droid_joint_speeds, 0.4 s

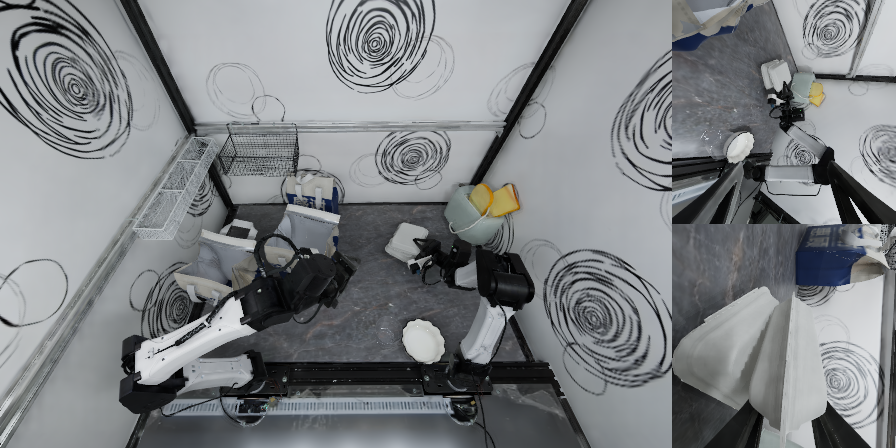R joints -11 115 42 52 -43 -110, 456 -270 79, 78 56 -28, 17 23 96, 41. L joints -64 62 71 -41 -14 -99, 186 23 336, 58 -63 -52, 35 -38 85, 83. Camera -121 60 900, 64 0 -77, -1 -100 0

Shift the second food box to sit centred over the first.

[0.04, -0.10, -0.01, -0.13, 0.13, 0.00, 0.41, 0.00, 0.00, 0.00, 0.00, 0.00, 0.00, 0.09]
